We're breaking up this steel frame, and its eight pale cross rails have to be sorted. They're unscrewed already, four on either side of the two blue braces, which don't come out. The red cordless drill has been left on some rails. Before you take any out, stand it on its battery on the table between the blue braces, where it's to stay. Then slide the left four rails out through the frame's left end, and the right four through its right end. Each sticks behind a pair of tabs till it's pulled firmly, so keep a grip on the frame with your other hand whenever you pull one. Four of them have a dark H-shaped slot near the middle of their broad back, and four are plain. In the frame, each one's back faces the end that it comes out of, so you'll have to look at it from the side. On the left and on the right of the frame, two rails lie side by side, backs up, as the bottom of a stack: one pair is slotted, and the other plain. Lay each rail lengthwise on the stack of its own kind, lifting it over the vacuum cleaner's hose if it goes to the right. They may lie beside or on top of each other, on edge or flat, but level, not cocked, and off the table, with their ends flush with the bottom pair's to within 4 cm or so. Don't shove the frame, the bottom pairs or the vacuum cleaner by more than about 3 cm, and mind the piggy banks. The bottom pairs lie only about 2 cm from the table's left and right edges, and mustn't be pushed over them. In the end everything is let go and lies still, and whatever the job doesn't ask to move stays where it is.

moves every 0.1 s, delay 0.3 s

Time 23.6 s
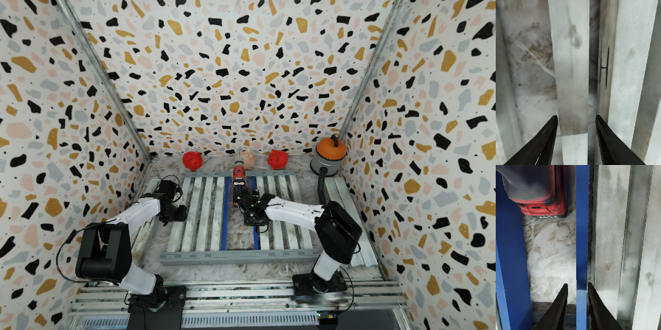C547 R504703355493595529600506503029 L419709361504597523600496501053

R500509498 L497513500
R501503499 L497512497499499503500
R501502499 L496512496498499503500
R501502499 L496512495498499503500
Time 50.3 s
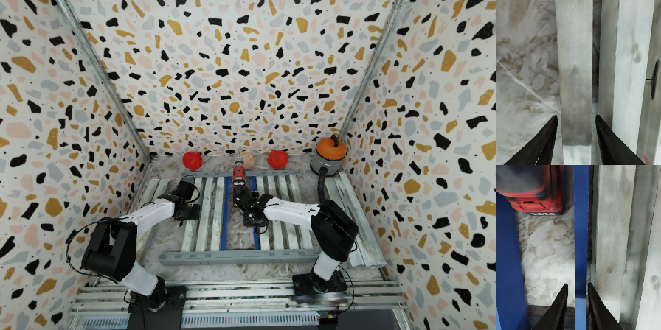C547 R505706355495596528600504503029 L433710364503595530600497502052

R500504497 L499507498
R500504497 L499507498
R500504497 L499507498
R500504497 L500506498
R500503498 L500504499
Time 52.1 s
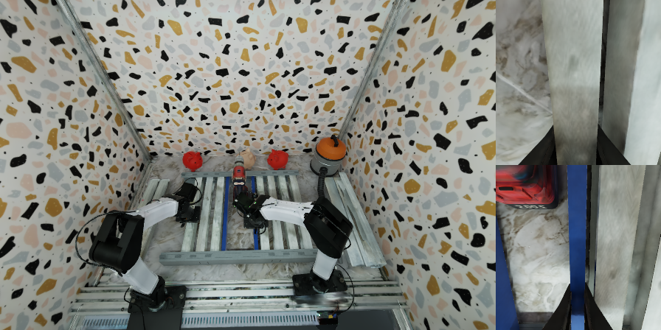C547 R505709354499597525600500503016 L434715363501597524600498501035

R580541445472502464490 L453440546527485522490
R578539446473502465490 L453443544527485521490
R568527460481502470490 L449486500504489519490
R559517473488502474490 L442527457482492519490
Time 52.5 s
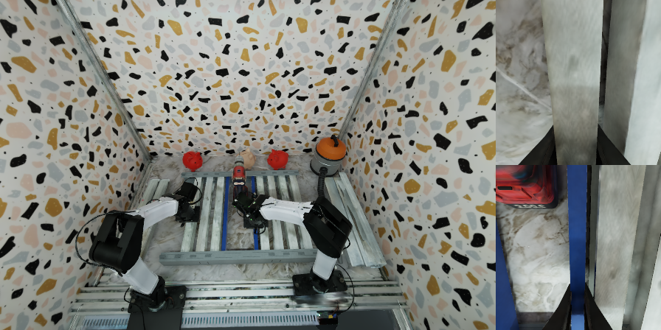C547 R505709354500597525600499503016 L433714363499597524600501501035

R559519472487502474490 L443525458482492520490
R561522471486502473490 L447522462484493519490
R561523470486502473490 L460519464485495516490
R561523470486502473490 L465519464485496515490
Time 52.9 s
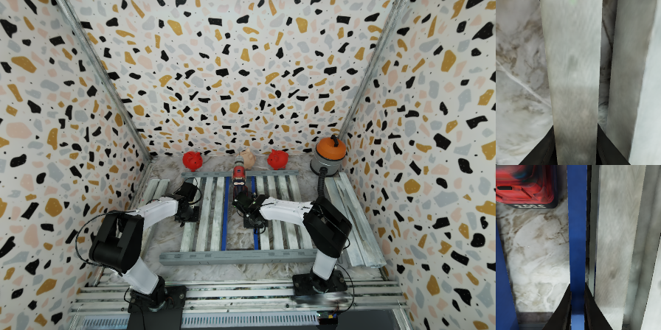C547 R505709354500597525600499503016 L430715363496597523600503503035

R561523470486502473490 L466518465486495514490
R562523470486502473490 L466518465486495514490
R562523470486502473490 L466518465486495514490
R561523470486502473490 L466518465486495514490
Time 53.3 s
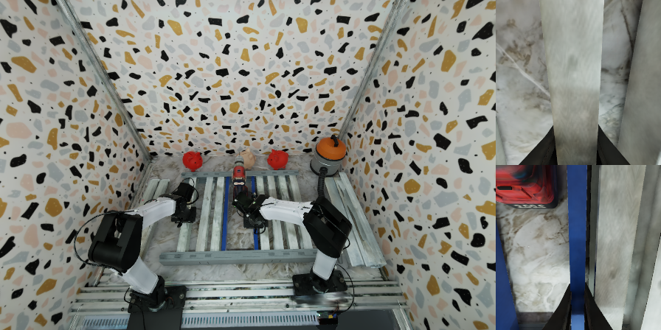C547 R505709354500597525600499503016 L427715363493597523600506504034

R537516481491501483490 L459513474490497513490
R513508491496500494490 L451508483494499512490
R505505495498499497490 L445503492498501511490
R498502498499499501490 L446498500501502510490
R499502498 L454497499501503506490
R500502499 L462496499502504502490
R500502499 L468496498502504498490
R500502499 L471495498502504496490
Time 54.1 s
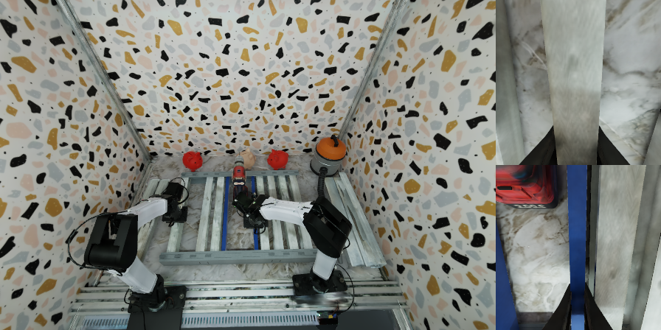C547 R505709354500597525600499503016 L414715363488597522599511505034

R500502499 L479495499503504495490
R500502499 L489495500503505495490
R500502499 L500494503504506496490
R500502499 L505494504504506496490
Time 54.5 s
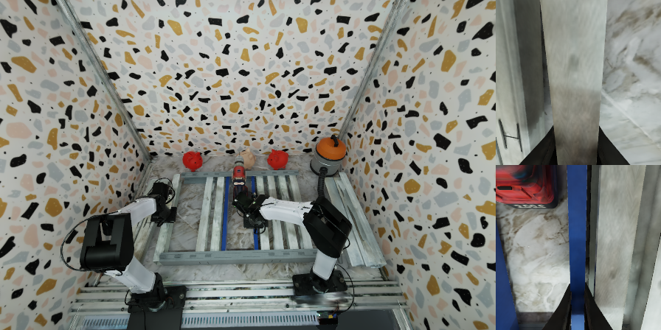C547 R505709354500597525600499503016 L402715362489597521599510506034

R500502499 L506494504504505497490
R500502499 L505494504504504497490
R500502498 L505494504504503497490
R500502498 L505494504504503497490
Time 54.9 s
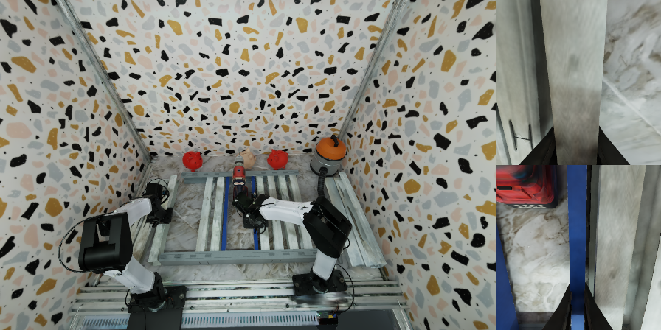C547 R505709354500597525600499503016 L400716361490597521599509505034

R501502498 L504494503504503498490
R501502499 L501495503503501499490
R501502498 L500496503
R501502498 L499498503
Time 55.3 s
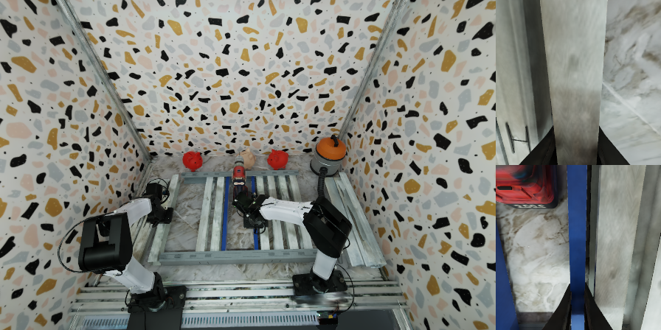C547 R505709354500597525600499503016 L401715362492597521600507503034

R501502498 L499499503
R501502498 L499499503
R501502498 L499499502
R501502498 L499499502
R501502498
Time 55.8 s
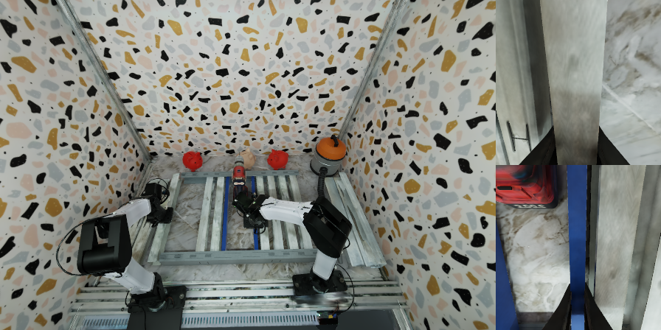C547 R505709354500597525600499503016 L401714362494597523600506502034

R501502498
R501502498
R501502498 L499478499
R501502498 L498456497
R501502498 L495445492499502499490
R500502498 L493445487496504499490
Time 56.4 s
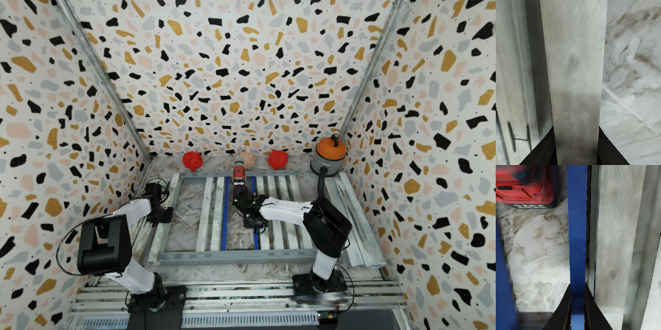C547 R505709354500597525600499503016 L401714362493597523600506502034

R500502498 L485463485494507498490
R501502498 L479479485493509498490
R501502498 L464491488494509498490
R501502498 L454496492496510498490
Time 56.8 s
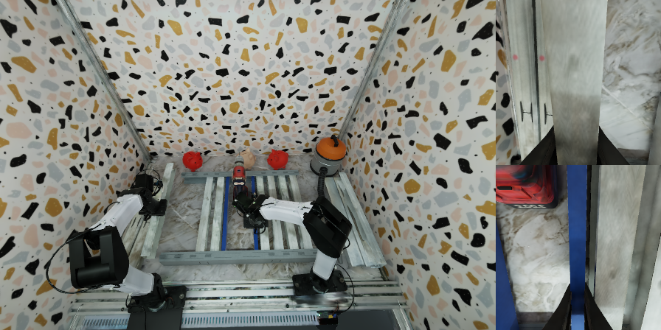C547 R505709354500597525600499503016 L398697364492595529600507503034

R501502498 L448500497498509498490
R501502498 L448505500498508498490
R501502498 L461512502498507498490
R500502498 L472515504499506498490
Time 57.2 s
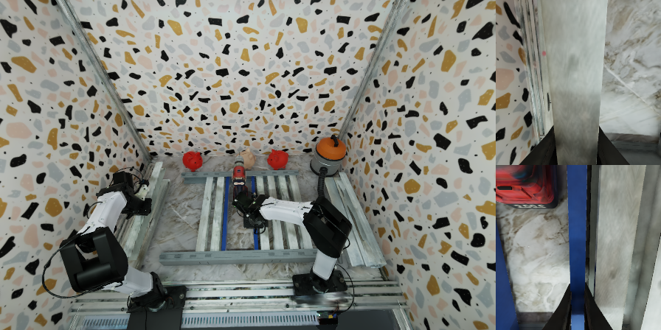C547 R505709354500597525600499503016 L383692360493596527600507501034

R501502498 L486520506500506498490
R501502498 L491523508501504498490
R501502498 L495525508501503498490
R501502498 L500530505500503497490
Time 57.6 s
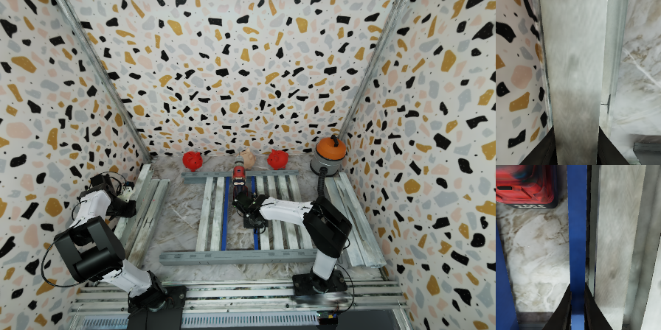C547 R505709354500597525600499503016 L369694359494597525600507500034

R501502498 L504531501499503496490
R501502498 L505530500499503496490
R501502498 L505524500498502496490
R500502498 L505520500498502496490
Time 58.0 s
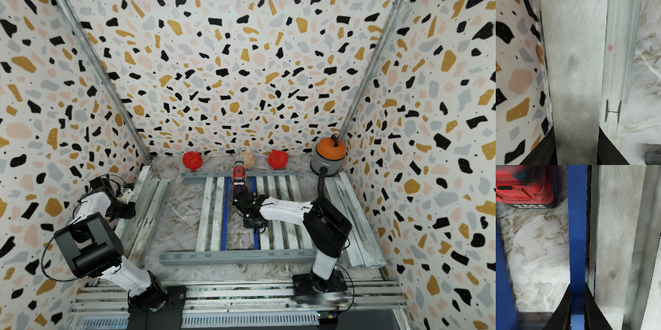C547 R505709354500597525600499503016 L366700360493596526600507499034

R501502498 L505515500498502496490
R501502498 L506513499499502497490
R501502498 L506512499498502496490
R500502498 L506512499498502496490
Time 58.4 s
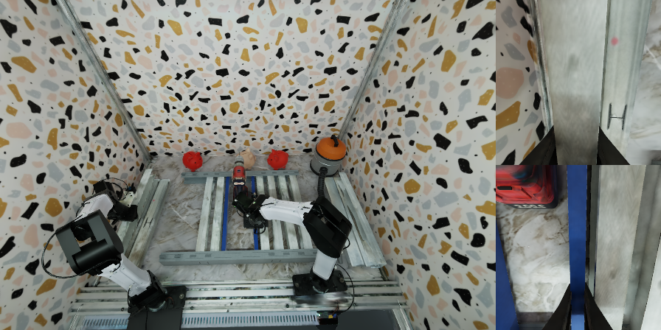C547 R505709354500597525600499503016 L367704360494596526600506499034

R501502498 L506510499498502496490
R501502498 L505510499498502496490
R501502498 L505509499499502497490
R501502498 L504506499
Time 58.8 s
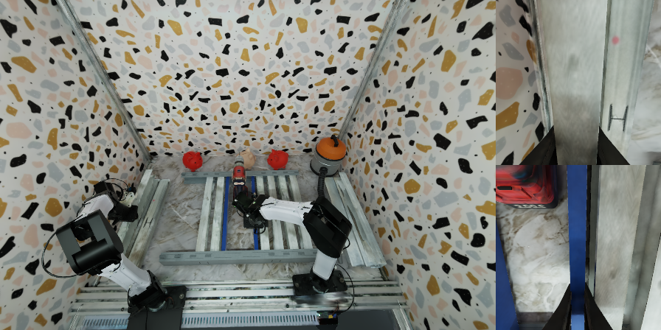C547 R505709354500597525600499503016 L367705360494596526600506498034

R501502498 L504504499
R501502498 L503504499
R501502498 L502503499
R501502498 L502503499
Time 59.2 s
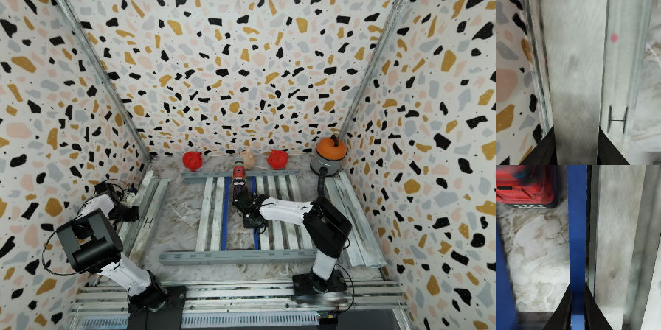C547 R505709354500597525600499503016 L367706360496597525600505497034

R501502498 L501502499
R500502498
R500502498
R501502498
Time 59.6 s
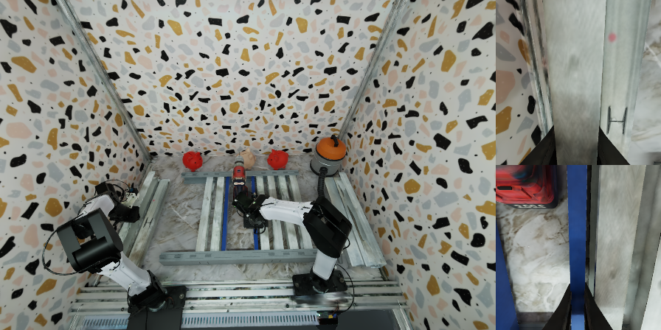C547 R505709354500597525600499503016 L368707360497597525600504496034

R501502498
R501502498
R501502498
R501502498 L501501499499499500518
R501502498 L501501499499499500518
R501502498 L501501499499499500517
R501502498
R501502498
R501502498
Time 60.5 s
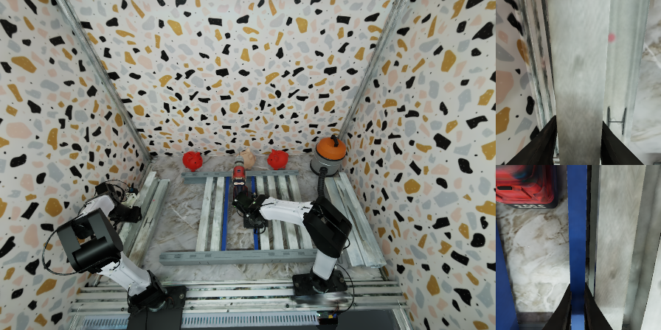C547 R505709354500597525600499503016 L368707360498597526600503496050

R501502498 L501500496498500500500
R501502498 L503501493496500499500
R501502498 L504487489495500498500
R501502498 L506473486494501497500
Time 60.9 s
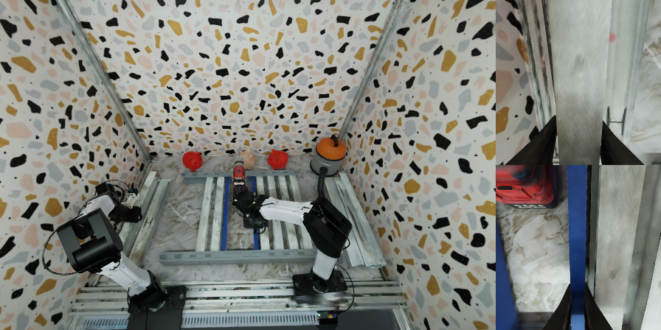C547 R505709354500597525600499503016 L368707360498597526600503497051

R501502498 L503457489496500499500
R500502498 L499446493500500501500
R501502498 L501446495502499502500
R501502498 L503451497503498503500
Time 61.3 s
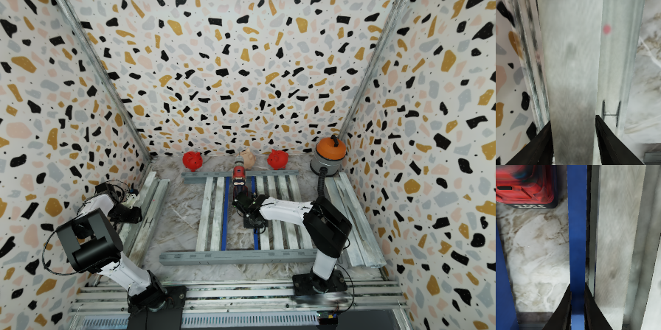C547 R505709354500597525600499503016 L370705358501598521600500497051

R501502498 L515467500504496502500
R500502498 L527479504505495501500
R501502498 L545490506506495500500
R501502498 L556498507506494499500
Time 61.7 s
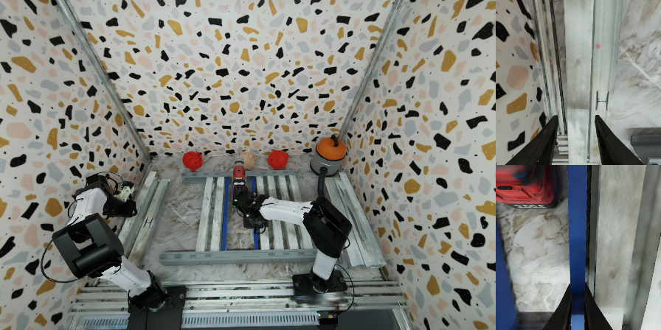C547 R505709354500597525600499503016 L369692359499597524600501498051

R501502498 L560501508507493499500
R501502498 L559500511508492499500
R501502498 L557499512509492499500
R501502498 L557499514509492499500
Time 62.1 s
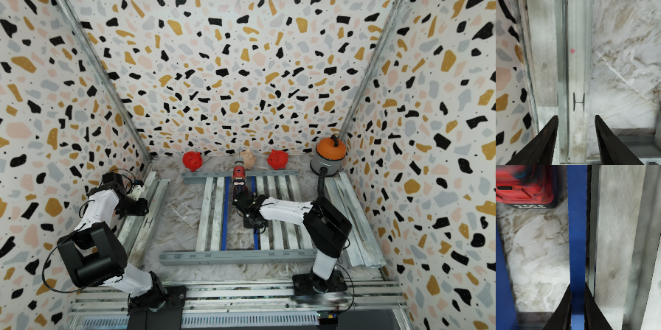C547 R505709354500597525600499503016 L385692360502597526600499500051

R501502498 L557500514509491499500
R501502498 L557500514509491499500
R501502498 L557500514510491498500
R501502498 L557500515510491498500
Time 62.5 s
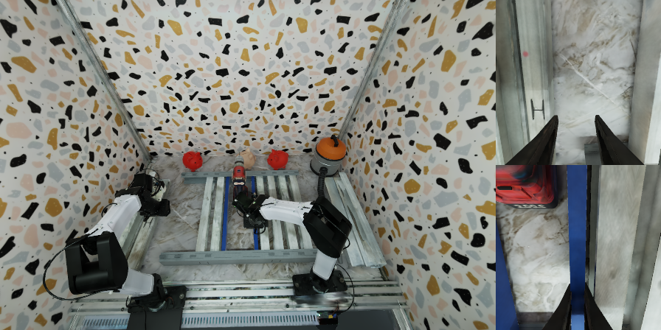C547 R505709354500597525600499503016 L408696362505596529600495500051

R501502498 L556501514509492498500
R500502498 L555504514508494498500
R501502498 L545505511506495499500
R501502498 L537503510506496500500
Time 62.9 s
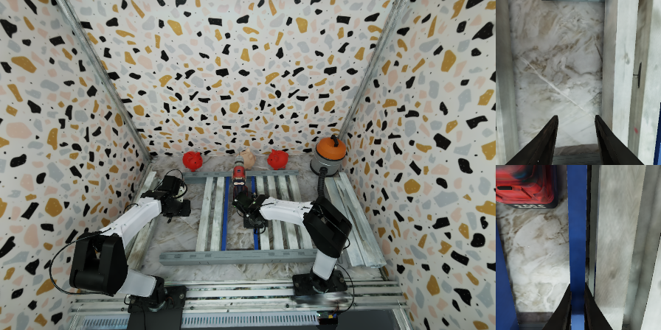C547 R505709354500597525600499503016 L429698364507594533600492501051

R501502498 L525498510506497501500
R501502498 L517495511506498501500
R501502498 L508492512506498501500
R501502498 L503489513506498501500
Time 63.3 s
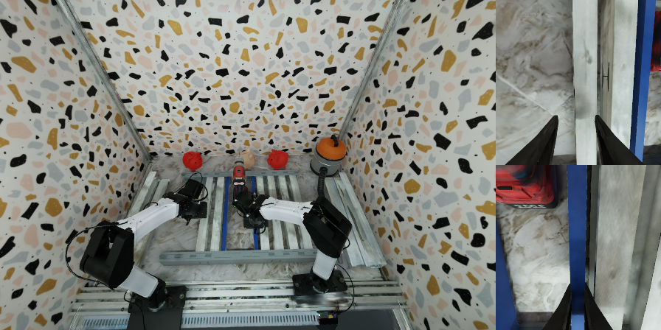C547 R505709354500597525600499503016 L446703364509594534600490501051

R501502498 L501489512505499501500
R501502498 L501489511505499501500
R501502498 L500490510505499501500
R500502498 L500490509505499501500
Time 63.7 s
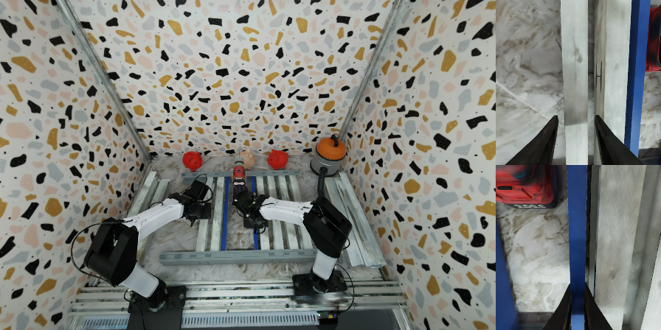C547 R505709354500597525600499503016 L448704364509593534600490501051

R501502498 L500491508504500501500
R501502498 L500493506503500501500
R501502498 L500495504
R501502498
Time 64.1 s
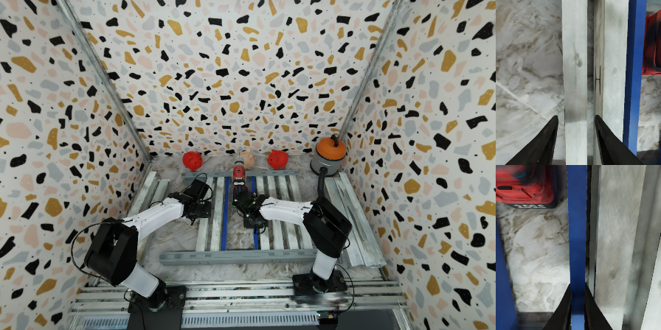C547 R505709354500597525600499503016 L448703365508593536600491502051

R501502498
R501502498
R500502498
R500502498 L501508498498500501500
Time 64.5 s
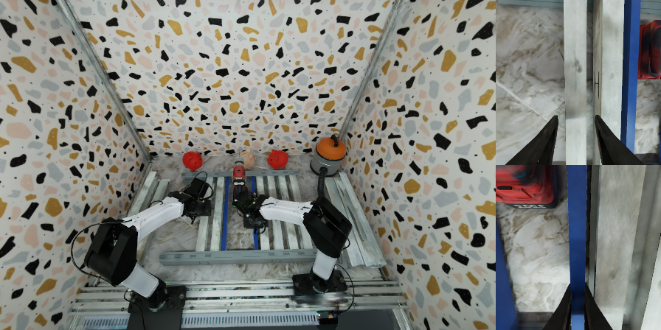C547 R505709354500597525600499503016 L448701367507592538600491502051

R501502498 L501516497495500502500
R501502498 L500527495492500504500
R501502498 L498535493489500505500
R501502498 L497534492489500505500
R501502498 L496531492490500504500
R501502498 L497519494494500503500
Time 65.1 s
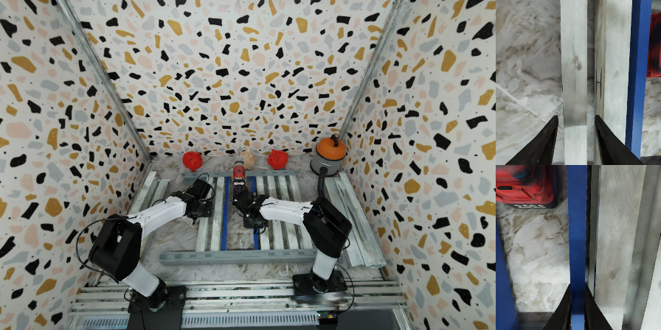C547 R505709354500597525600499503016 L449706366505594534600494502051

R501502498 L498510496497500501500
R501502498 L499504498
R501502498 L499504498
R501502498 L498504497
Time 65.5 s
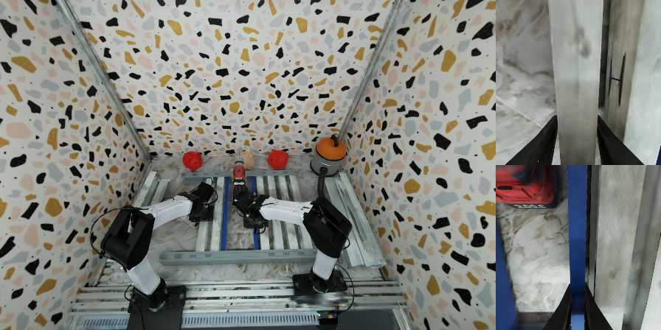C547 R505709354500597525600499503016 L448714364501597526600498502051

R501502498 L498504496
R501502498 L498504496
R500502498 L498504496
R501502498 L498504496
R501502498 L498504496
R501502498 L499504496
R501502498 L499503497
R501502498 L500502498
R501502498 L500502498
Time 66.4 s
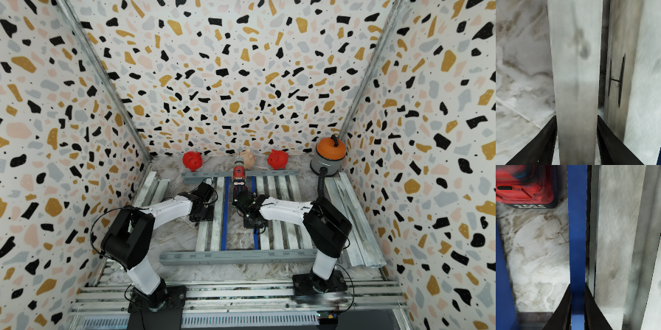C547 R505709354500597525600499503016 L448714364501597526600498502051

R501502498 L500501498
R501502498
R501502498
R500502498
R501502498 L501500501499500500460
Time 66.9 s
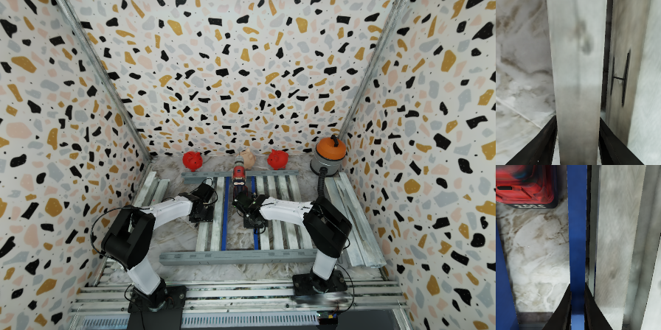C547 R505709354500597525600499503016 L448715364501597525600498502051

R501502498 L502499501499500500460
R501502498 L501499501499500501467
R501502498 L501499501499500501467
R517509491496500492490 L483502496497497507467
R534515485493501485490 L465505490495495513490
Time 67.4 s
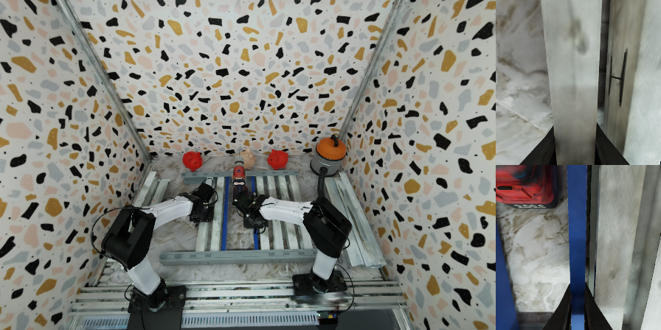C547 R505709354500597525600499503016 L448715363502597525600498502034

R557528465483502475490 L460474514509491518490
R581542444473502464490 L454443540524486522490
R580541445473502464490 L455444539523487522490
R578538446474502465490 L455447536522487521490
R568526460481502470490 L445488495500490522490
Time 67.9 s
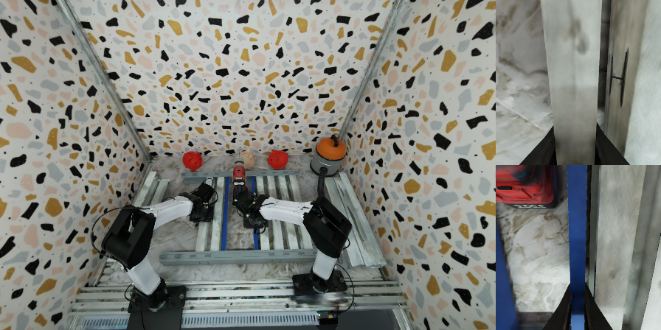C547 R505709354500597525600499503016 L448715363501597525600499502034

R559517473488502474490 L432528452478493524490
R559518473487502474490 L434526455479494524490
R560521472486502473490 L439522459481494523490
R562522470486502473490 L448520460482495521490
